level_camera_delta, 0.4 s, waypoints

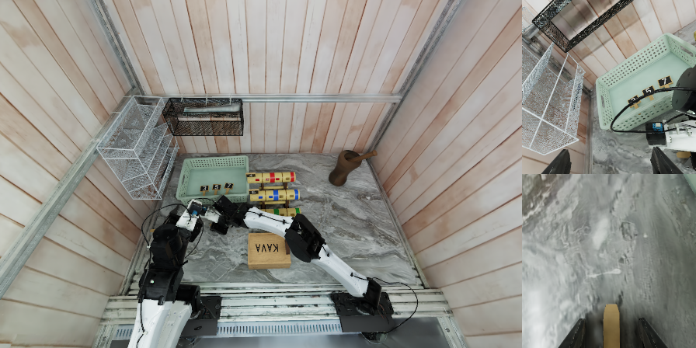R -215 891 433, -63 76 15, 24 0 97, 41. L -250 633 359, -7 25 96, 83 56 -9, 62. Camera 904, 0 77 63, 100 0 0

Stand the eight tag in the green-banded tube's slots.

R502502498500499499459 L499500500500500499501
